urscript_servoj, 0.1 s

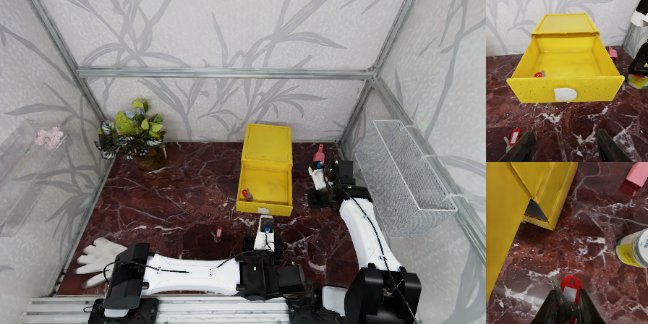R joints -6 74 59 -45 -12 -17, 324 -308 173, 51 15 -85, 24 -97 -3, 24. L joints -87 115 96 -48 -68 -65, 179 -120 221, 93 -10 -35, -11 -99 -1, 64. Camera -108 -49 898, 63 -1 -78, 0 -100 1
servoj([-0.1023, 1.2976, 1.0320, -0.7875, -0.2067, -0.2921]) # right
rq_move(187) # right
servoj([-1.5123, 2.0028, 1.6695, -0.8435, -1.1928, -1.1377]) # left
rq_move(76) # left

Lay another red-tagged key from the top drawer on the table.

servoj([-0.1309, 1.3018, 0.9149, -0.5675, -0.2839, -0.3561]) # right
rq_move(194) # right
rq_move(75) # left
